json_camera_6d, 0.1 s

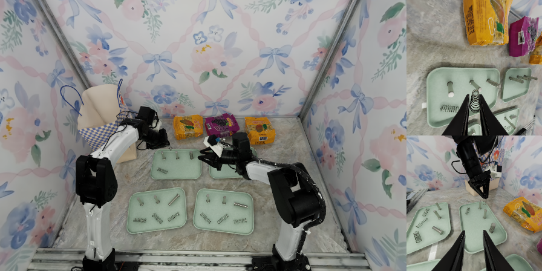R -5 83 872, -92 -3 39, 29 -72 63, 31. L -174 40 976, 41 31 86, 89 -35 -30, 17. Camera 878, -3 -64 -76
{"right": {"position": [-0.005, 0.083, 0.872], "rotation": [-0.261, -0.690, -0.675, 0.286, -0.723, 0.628], "gripper": 0.031}, "left": {"position": [-0.174, 0.040, 0.976], "rotation": [-0.208, -0.884, 0.419, 0.887, -0.351, -0.300], "gripper": 0.017}}

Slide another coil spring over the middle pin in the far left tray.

{"right": {"position": [-0.006, 0.084, 0.874], "rotation": [-0.262, -0.694, -0.671, 0.287, -0.720, 0.633], "gripper": 0.031}, "left": {"position": [-0.174, 0.047, 0.985], "rotation": [-0.240, -0.870, 0.430, 0.886, -0.378, -0.270], "gripper": 0.000}}
